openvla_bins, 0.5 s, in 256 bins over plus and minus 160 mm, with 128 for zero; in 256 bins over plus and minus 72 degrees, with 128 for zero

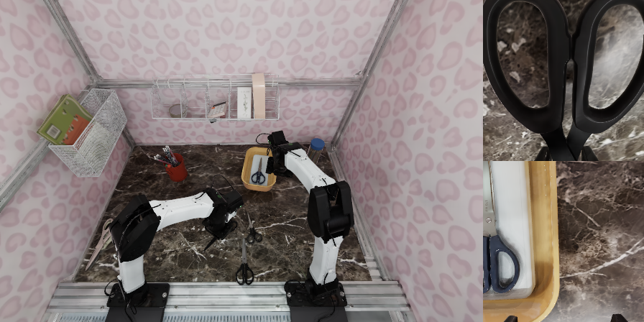R 163 47 928, 8 31 95, 98 17 -14, 56. L -94 295 851, -4 68 73, 81 45 -38, 18. Camera 885, -1 -64 -77

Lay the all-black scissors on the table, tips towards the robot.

128 128 128 128 128 128 162 96 89 153 129 110 106 0
